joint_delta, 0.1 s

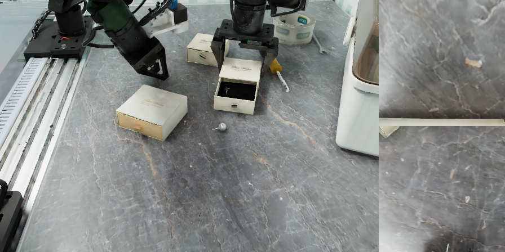R joints 69 116 73 -22 17 37, 214 98 24, 43 25 -87, 47 -88 -2, 25. L joints -28 133 106 -64 1 -101, 389 100 23, -2 1 -100, 96 -28 -2, 79. Camera 247 -517 388, 4 77 -64, 100 -6 -1

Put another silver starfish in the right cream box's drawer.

R499526522479514510501 L500500500500500500498
